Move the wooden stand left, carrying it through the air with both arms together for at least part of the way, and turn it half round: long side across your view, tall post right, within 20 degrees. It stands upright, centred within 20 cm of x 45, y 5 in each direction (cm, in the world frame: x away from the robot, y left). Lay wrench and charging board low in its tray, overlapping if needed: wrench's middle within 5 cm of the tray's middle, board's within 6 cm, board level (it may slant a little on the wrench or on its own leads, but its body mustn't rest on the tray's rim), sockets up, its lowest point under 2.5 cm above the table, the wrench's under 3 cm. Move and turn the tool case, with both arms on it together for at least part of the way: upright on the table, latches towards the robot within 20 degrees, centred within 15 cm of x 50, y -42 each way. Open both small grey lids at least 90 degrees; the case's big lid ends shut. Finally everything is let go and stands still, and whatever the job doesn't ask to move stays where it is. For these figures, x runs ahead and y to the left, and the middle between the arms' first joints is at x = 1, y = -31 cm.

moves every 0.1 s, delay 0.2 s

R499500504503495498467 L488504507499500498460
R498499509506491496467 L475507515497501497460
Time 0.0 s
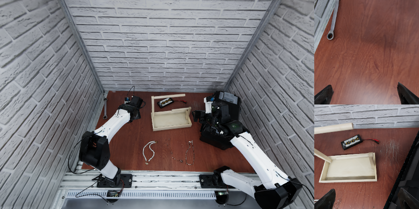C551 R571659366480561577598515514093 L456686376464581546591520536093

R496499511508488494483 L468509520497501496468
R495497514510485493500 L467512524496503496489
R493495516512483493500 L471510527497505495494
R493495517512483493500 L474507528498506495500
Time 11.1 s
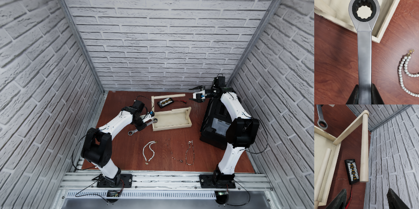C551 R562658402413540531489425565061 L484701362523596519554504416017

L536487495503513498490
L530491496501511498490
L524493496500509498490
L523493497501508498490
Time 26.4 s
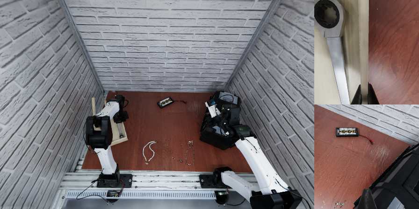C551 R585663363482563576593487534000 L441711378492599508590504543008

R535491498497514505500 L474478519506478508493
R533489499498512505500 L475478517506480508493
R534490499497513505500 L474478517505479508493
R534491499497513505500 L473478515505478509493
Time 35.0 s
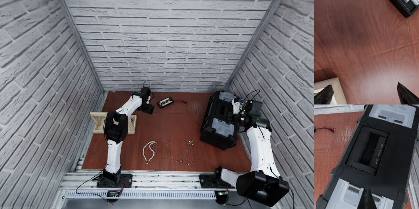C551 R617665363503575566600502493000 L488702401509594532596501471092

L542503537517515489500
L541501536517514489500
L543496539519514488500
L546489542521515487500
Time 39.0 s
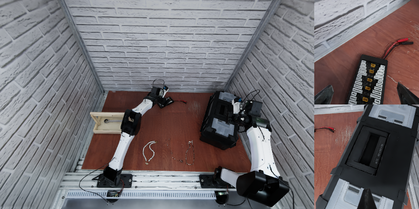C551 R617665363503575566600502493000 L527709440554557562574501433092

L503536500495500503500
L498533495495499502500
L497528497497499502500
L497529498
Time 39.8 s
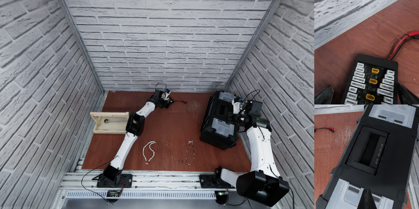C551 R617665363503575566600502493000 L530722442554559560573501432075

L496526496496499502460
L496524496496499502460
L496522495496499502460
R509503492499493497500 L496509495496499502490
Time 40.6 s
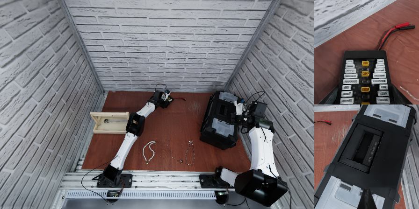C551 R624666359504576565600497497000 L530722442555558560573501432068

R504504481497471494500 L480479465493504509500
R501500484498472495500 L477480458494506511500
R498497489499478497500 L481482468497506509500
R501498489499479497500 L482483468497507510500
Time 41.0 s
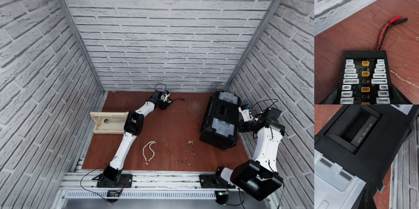C551 R631670351496581559598491519000 L526721433552567553572500430068

R501500487499479497500 L480485466497507510500
R505500484499479497500 L477486458495508512500
R501499488499482499500 L479487464496507511500
R500500488499482499500 L479488464496507511500
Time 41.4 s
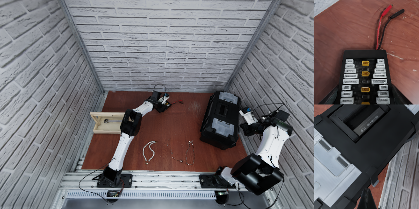C551 R635671347491583555593487534000 L522720423549574546567502425068

R501501487499481499500 L477490462496508512500
R504502484498481498500 L473492454494509514500
R501501488499484499500 L476492462495507512500
R496510492500487501500 L475494460494507512500
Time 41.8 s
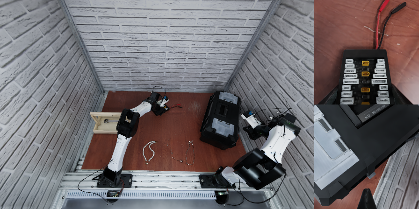C551 R640673343487585551587485547000 L517719413545580539561505421068

R494519494501489502500 L474495458494507513500
R494529495500491503500 L471496450493508515500
R494526497500493503500 L475497458493507513500
R494524501501495502500 L475498456493508513500
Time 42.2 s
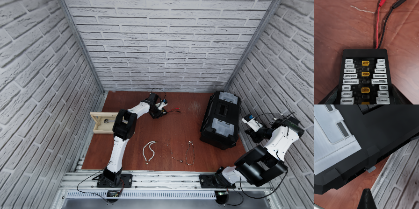C551 R641678340484586548581484556000 L511717403539586533555507417068

R494524502502497502500 L475499453492508514500
R492529503502498503500 L470500445491509516500
R493521503502499502500 L474500452491508514500
R488509507503499502500 L475504454490510517500
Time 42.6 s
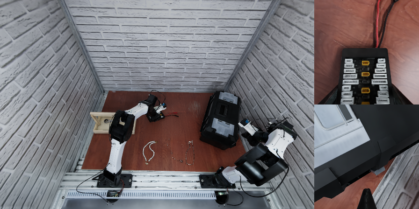C551 R640688339483587547580485558000 L506717393532591526548508413068

R482500511503499501500 L474509456488511520500
R476497512502499502500 L477516461486513524500
R473495510502500503500 L478522465483515527500
R468496506502508505500 L481527472482516528500
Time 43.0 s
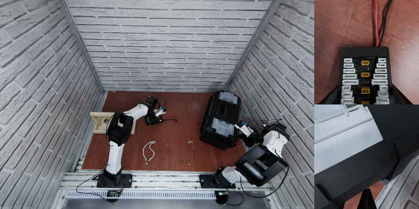C551 R637691342482586548578483560000 L503717386523595520540509409068

R460498504503514508500 L479536473480515530500
R450498505504518510500 L478536470481511525500
R448497508504521511500 L478530470484508519500
R461498507503518510500 L478521470487505514500
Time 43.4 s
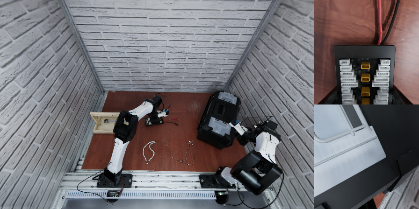C551 R628691344487585552582480553000 L504721387507599511527509404069

R465499510503520510500 L479522470487504512500
R466500512503522510500 L479522471487503511500
R470500511503518509500 L479522471487503511500
R472498511503518508500 L477508471488504511490
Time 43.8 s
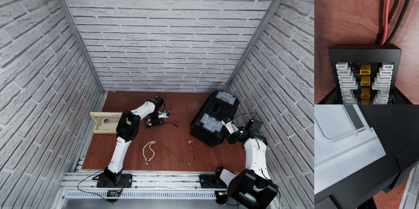C551 R615691347491582556590483540000 L504721387506599511525509404068

R477497513504520507500 L474493471488505510490
R473497516505519506500 L472480471488506510490
R471496518506519507500 L471466473489506509490
R474495520507521507500 L475453479492506506490
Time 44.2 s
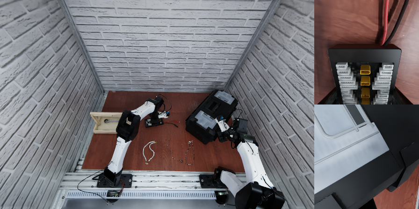C551 R604692349496582558595486528000 L502721384503600507522506403068

R475494522508521506500 L478444485496505503490
R488475514507517505500 L469441492497505502490
R500456505506512504500 L461442495497505501490
R506446504506509504500 L452457499495505501490
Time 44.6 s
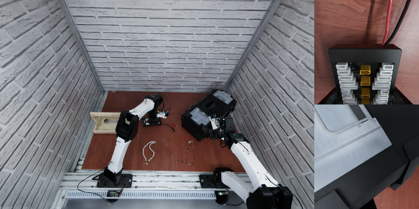C551 R595693353502581559598488514000 L498711383500600503516503401068

R504447505506507503500 L447471500494505502490
R501460503503505503500 L449482498493506502490
R497474510500507503500 L452487495493506501490
R494482519499508503500 L453490494493506501490
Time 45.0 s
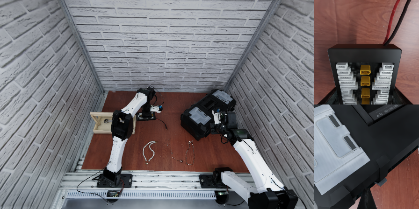C551 R596677356503576565599491507000 L484703389500600503515503401068

R491486525500509504500 L455493493493506500490
R490485530501510504500 L454493491493505500490
R491482533503512505500 L455494488493504500490
R491481534504511504500 L458495485493504500490
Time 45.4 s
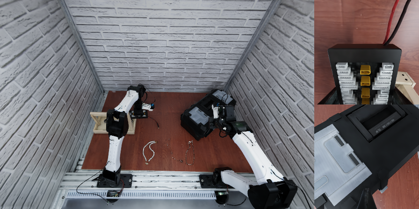C551 R593673362504578563600494501000 L470702391499600500512501401068

R495485524504510503500 L470495483494504499490
R496485521504509503500 L475495480493504499490
R496485519504508503500 L479493480494503499490
R495485520504507502500 L480491481495502499490
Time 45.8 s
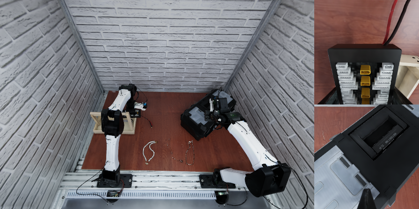C551 R590671371507578563600497493000 L458703392499600498511498401068

R496488517504506502500 L481491481495502499490
R497489514503505502500 L483489482496501499490
R498489513503505501500 L486488483497501499490
R497488513504504501500 L488488482497501499490
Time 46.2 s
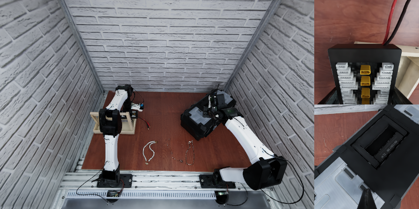C551 R589669375508577563599499489000 L453705391499600496510496401068

R497489511503504501500 L489487482497501499490
R498490511503504501500 L489487483497501499490
R498490511503504501500 L489487484497501499490
R499491508502503500500 L492487484497501499490
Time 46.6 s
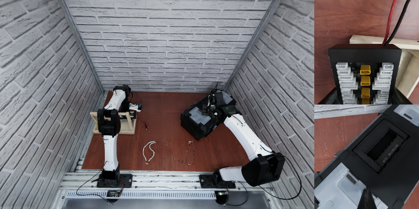C551 R588668378509577564599500486000 L450705391499600496509496401068

R499492506502502500500 L495487484497500499490
R500492505 L497487483497500499490
R500493503 L498487483497500499490
R500493503 L498487483497500499490
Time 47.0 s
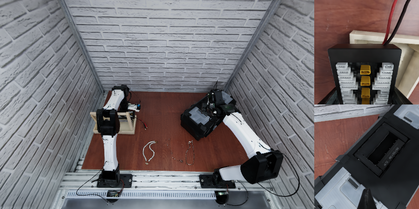C551 R587668380509576564599501485000 L448705391499600496509496401068

R500493503 L498487484497500499490
R500494503 L498488486497500499490
R500497501 L498492488497500499490
L499498491497500499490
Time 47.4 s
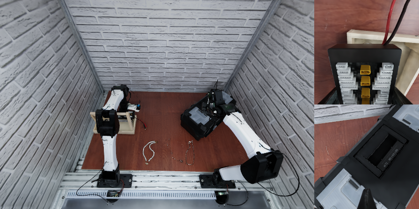C551 R587666381509575565599501485000 L448702389500600496509496401068

L500502494
L501503498
L501502501
L500502501
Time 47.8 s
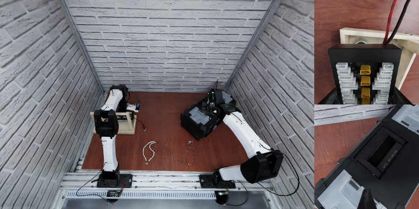C551 R587666380510575565599501484000 L448701387500600493509493401068

L500502501
L500502501
L500502501
hold
L500502501
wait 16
R505504508495496504500 L494508489497503502490
R509508516491492509500 L488516478495507504490
R513512521486489513500 L482519471494509505508
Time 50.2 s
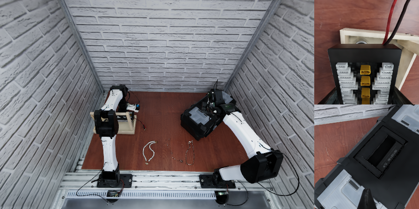C551 R587666381509576565599501485000 L448702386500600493509493401068

R512515519484486515500 L478512474498509505500
R505516516483482516500 L479505486503507504500
R502516513482481517500 L481505493506505504500
R502517512482480517500 L484509497505504503500
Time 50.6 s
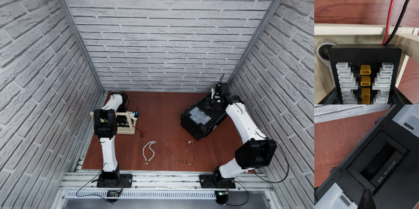C551 R595669390497584555599511489000 L443712375498598482502482402068

R502517510481481518500 L487512499504503503500
R499518502484484515500 L489511503504502503500
R495518495487487512500 L490511504504502503500
R492518487491490509500 L490512504503501503500
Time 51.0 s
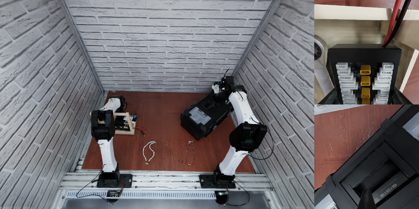C551 R599672400479589541597524499000 L441717373497599483500483401068

R492515489495493507500 L490515503502501503500
R494515493497495505500 L492512503502501503514
R495518495497497504500 L493511502501501503512
R497516498499497504500 L498506501501501506507
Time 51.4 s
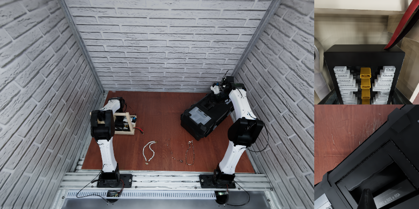C551 R598677397472590533596528503000 L440720374497599486499486401073

R497516499500498503500 L503502502500501508500
R491513500500497504500 L510489502500501508500
R485508501501497504500 L516476503500500507500
R483505501501497504500 L516469503500499505500
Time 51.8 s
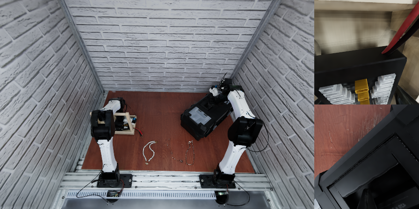C551 R598681398471590532596529503000 L440721374493599486498486401080

R479506500500497504500 L512464514504494501500
R476506498500497505500 L508464521507491498500
R471507500500497505500 L508464527509489495500
R466507505502496506500 L518468528508488493470
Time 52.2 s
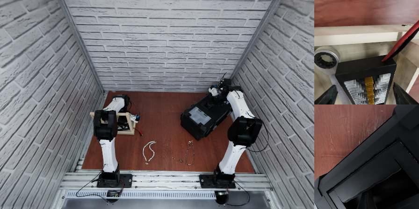C551 R597681399472590534596528504000 L446712378492599490499490401080

R463507509502496506500 L525474525506487492470
R465508511503496506500 L528483521503488492484
R466508514503496506500 L536490514500488492500
R468508519505496507500 L543493510499489492500
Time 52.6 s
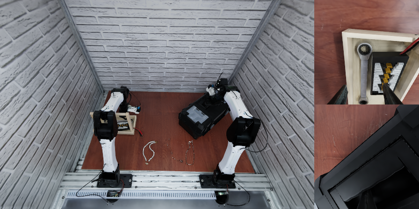C551 R591681401472589536596528506000 L450702389499600502509502400051

R469508522506497507500 L546493508499489492500
R466509521505496506500 L547492501500486490500
R463510520504495506500 L547493495501484488500
R466510515503495506500 L536494493501485490500
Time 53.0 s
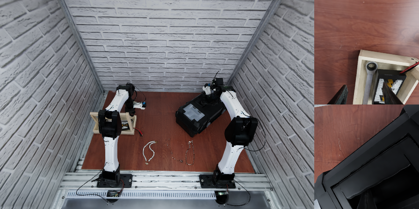C551 R585681405471587540595529508000 L463700392506600504516503401051

R465511507500494506500 L535490488504484488500
R463512499497493506500 L536482487508482486500
R467512496496494505500 L531480490509484487500
R462513489493492505500 L535478491511483486500
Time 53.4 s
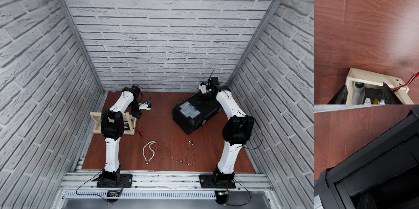C551 R579681408469585542595529511000 L473702386514599501530497405051

R458514483490491506500 L538482492512481484500
R461515481489492506500 L532488491509484486500
R458516475487491506500 L534487491511483486500
R458517470486491506500 L535486492513482485500
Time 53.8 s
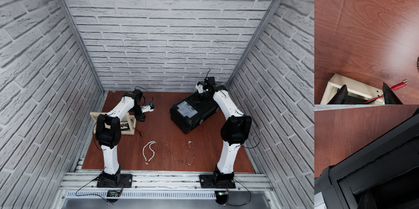C551 R573681407468586541595528514000 L482700377524597508542497409051

R461518469485491506500 L532489489512483487500
R460519466484491506500 L534487488513483486500
R459520464482491506500 L534488490515482486500
R460520463482491506500 L531491488514482486500
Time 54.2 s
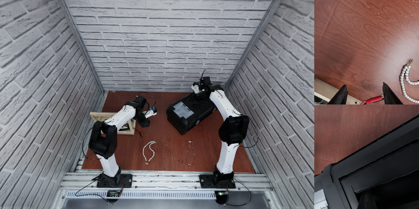C551 R566681405466586538594529518000 L491700369531593518554499416051

R477515471485494501500 L531491488515481487500
R496511478489496496500 L530490490516480487500
R511507485493499492500 L530490489516480487500
R522504490496500488500 L531489490517480487500
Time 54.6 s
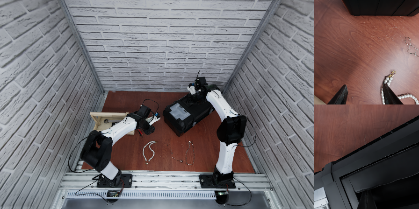C551 R560681402465588532593530521000 L499703357535589529564500423051

R529499498500501485500 L533488492518479486500
R533494503503501484500 L532488494518479486500
R527483501503500488500 L535488497518480486500
R522475497502500492500 L538487500519481486500
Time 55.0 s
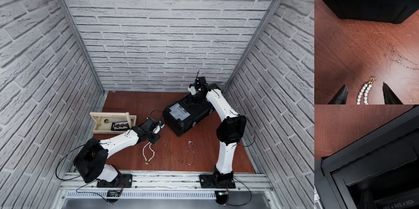C551 R565680401475591533596519520000 L508706346537584541571503430051

R517469493501499496500 L540486502519482486500
R524481491503498497500 L542490504519484487500
R533496488505497498500 L541493506518485488500
R541503487508497499500 L543492507519487488500
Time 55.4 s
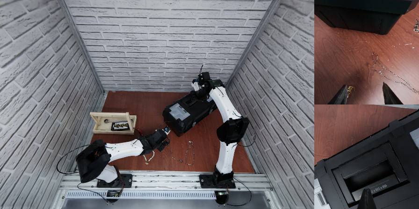C551 R570670402480590540597512520000 L520707340538575554577507437051

R530492493511497500500 L533487510516488488500
R526481501517495502500 L537482511516489487500
R526481504519494503500 L544478511517490486500
R531489499519493503500 L553480507519491486500
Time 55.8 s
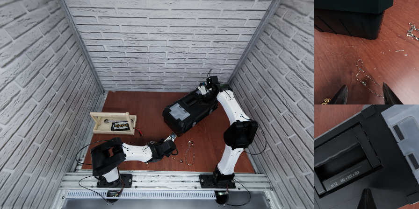C551 R583673399484589543598509519000 L529712337537568563580512441051

R526490501516494502500 L542482505516492488500
R525488502518493502500 L540482505515491488500
R524486503519492502500 L541481506516491487500
R526488500519492502500 L546483504516491487500
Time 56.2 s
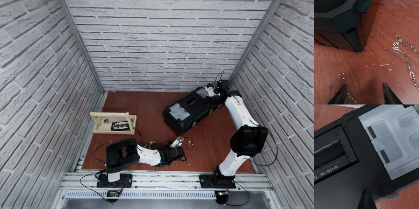C551 R594674398482583553597507521000 L541713336538559571581517443051

R524486501517494502500 L538485502514493488500
R519485502517493501500 L524483504511493490500
R514486501516493501500 L512480508508493490500
R512487499514493501500 L508480508507494491500
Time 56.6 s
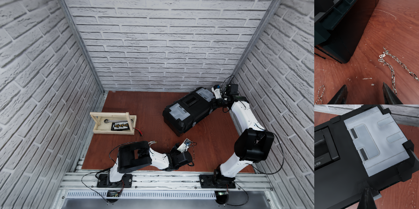C551 R604674398480576562597506524000 L552715334539550578583518447051

R511487498513494501500 L507483507505495492500
R508487499512494501500 L507485507505495493500
R505488498510494501500 L506486506504496494500
R504489497509495501500 L506488505504497495500
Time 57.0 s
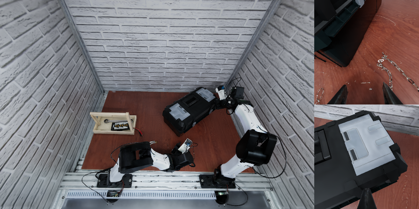C551 R609674398478570568596504527000 L553713336538546580584517449051

R505490497509495501500 L503493503502498496500
R505491496508495501500 L502497502
R504490496508496501500
R500490496507496501500
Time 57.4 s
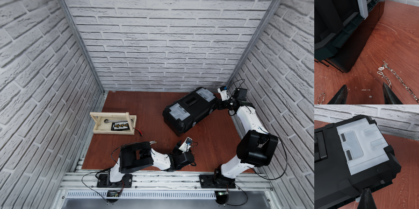C551 R611674398477567571596503528000 L554709337538542582587515452051

R497491496506496501500
R496491496505496500500
R497491496504497500500
R497491495504497500500
